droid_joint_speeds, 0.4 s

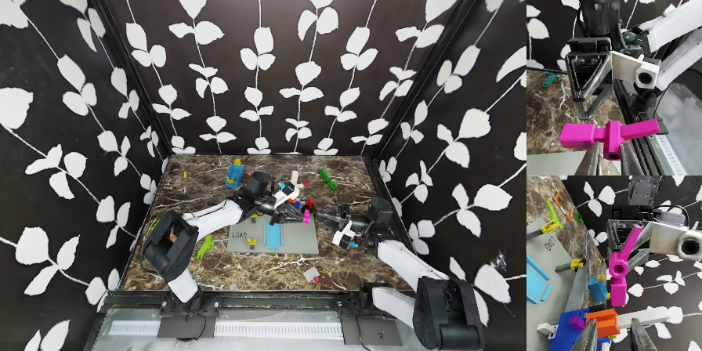R joints 0 66 24 22 -78 -89, 240 -142 218, 22 97 -6, 35 -2 94, 25. L joints -38 96 61 5 67 8, 223 -65 235, -29 -94 -18, -92 22 33, 16. Camera -124 59 883, 63 0 -77, 1 -100 1

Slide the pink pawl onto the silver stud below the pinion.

[0.00, 0.00, -0.01, 0.02, 0.00, 0.01, 0.73, 0.00, 0.00, 0.00, 0.00, 0.00, 0.00, 1.00]
